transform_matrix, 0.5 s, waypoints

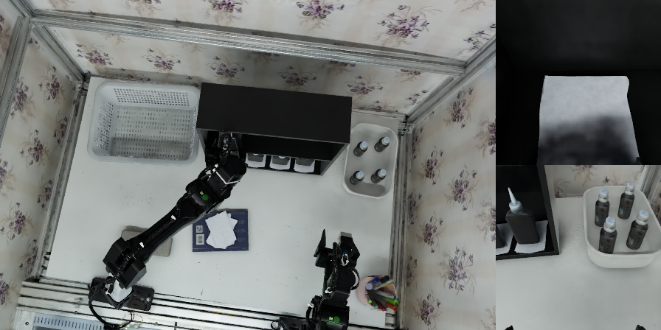R 295 -307 195, 91 -1 -42, -1 -100 0, 71. L 501 56 231, 88 9 -47, 10 -99 0, 65. Camera 157 -62 1481, 22 4 -97, 20 -98 1
right matrix: 0.421 -0.012 0.907 0.295 -0.004 -1.000 -0.011 -0.307 0.907 0.001 -0.421 0.195; gripper: 0.071
left matrix: 0.470 0.104 0.876 0.501 0.048 -0.995 0.092 0.056 0.881 -0.001 -0.473 0.231; gripper: 0.065

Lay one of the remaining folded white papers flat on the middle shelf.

right matrix: 0.419 -0.004 0.908 0.295 -0.002 -1.000 -0.004 -0.307 0.908 0.000 -0.419 0.196
left matrix: 0.463 0.100 0.880 0.503 0.052 -0.995 0.086 0.056 0.885 0.006 -0.466 0.231; gripper: 0.080
